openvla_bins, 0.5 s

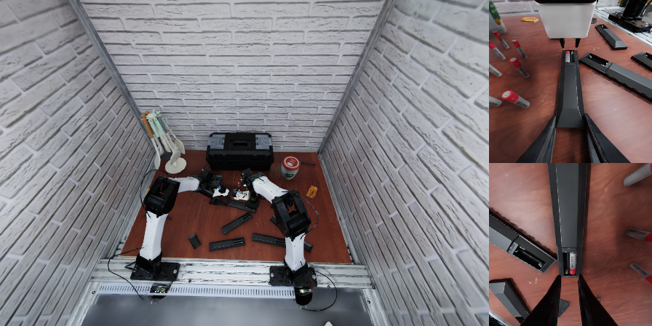R 43 231 955, -4 63 78, 29 -74 61, 24. L -101 221 1009, 83 50 24, -27 74 -61, 40. Camera 932, -1 -64 -77

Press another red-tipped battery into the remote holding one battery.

128 128 127 128 129 128 70 128 128 128 128 128 128 81
